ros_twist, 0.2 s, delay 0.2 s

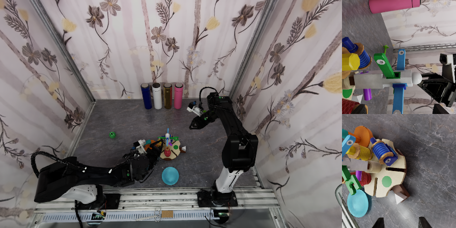R 332 -195 197, 5 59 -81, 68 -62 -40, 34. L 228 -12 178, 86 -49 -15, 6 -19 98, 66. Camera -141 -59 877, 64 -1 -77, -2 -100 0

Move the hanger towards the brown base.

right_twist: {linear: {x: 0.071, y: -0.054, z: -0.032}, angular: {x: -0.30, y: 0.05, z: -0.20}}
right_gripper: {position: 0.034}
left_twist: {linear: {x: 0.031, y: 0.067, z: 0.042}, angular: {x: 0.32, y: 0.03, z: 0.09}}
left_gripper: {position: 0.066}
